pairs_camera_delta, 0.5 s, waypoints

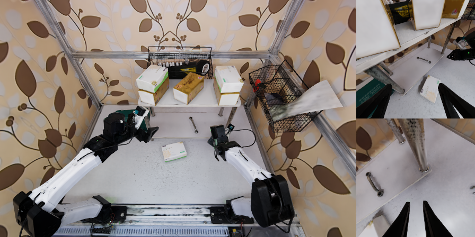R 222 124 896, 18 -3 98, 81 58 -13, 26. L -134 22 746, 62 -30 72, 73 56 -39, 92. Camera 887, -1 -65 -76

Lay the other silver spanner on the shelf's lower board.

R: position x=+104 y=+60 z=-27 rotation rx=-10.0 ry=+23.3 rz=+40.5 grip=+1 | L: position x=+37 y=+102 z=+90 rotation rx=+7.5 ry=+14.7 rz=+20.2 grip=+1
